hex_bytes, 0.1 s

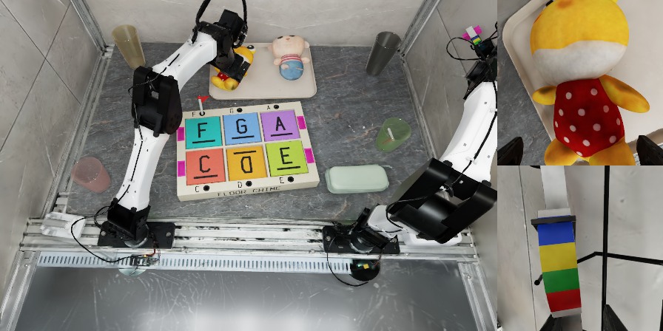R 588 515 438, 80 54 25, 57 -82 -4, 33. L -66 743 744, 3 88 47, 87 21 -46, 91. Camera 840, 0 89 45, 100 -1 0

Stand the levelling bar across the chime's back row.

8078078008D5808840A32800800800800800800000
